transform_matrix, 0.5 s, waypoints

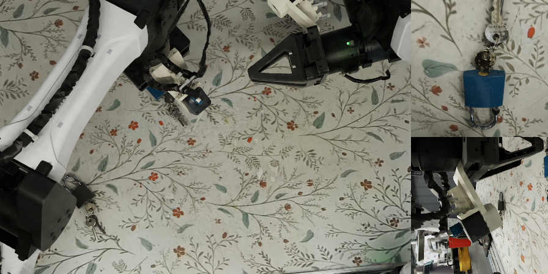R 347 -102 159, -13 96 -24, 12 -22 -97, 20. L 396 50 70, 0 1 -100, -61 80 1, 52. Camera 164 8 760, 16 -4 -99, -9 -100 3
right matrix: 0.984 0.119 -0.131 0.347 0.155 -0.221 0.963 -0.102 0.086 -0.968 -0.236 0.159; gripper: 0.020
left matrix: -0.796 -0.606 -0.005 0.396 -0.606 0.796 0.008 0.050 -0.001 0.009 -1.000 0.070; gripper: 0.052

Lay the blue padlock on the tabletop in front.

right matrix: 0.984 0.120 -0.130 0.347 0.155 -0.220 0.963 -0.102 0.087 -0.968 -0.236 0.160
left matrix: -0.795 -0.606 -0.018 0.393 -0.606 0.795 0.011 0.051 0.008 0.020 -1.000 0.071
